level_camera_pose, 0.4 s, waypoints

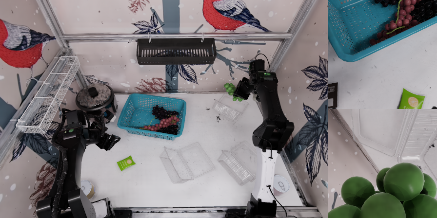R 392 695 689, -13 85 52, -46 41 -79, 29. L -240 689 421, 42 73 54, 79 0 -61, 79. Camera 885, -1 77 64, 100 1 0
R598674422487585552454541421029 L440672355542573554579500439079

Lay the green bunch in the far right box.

R598675422487585550454540420004 L440672355541573554579500439079
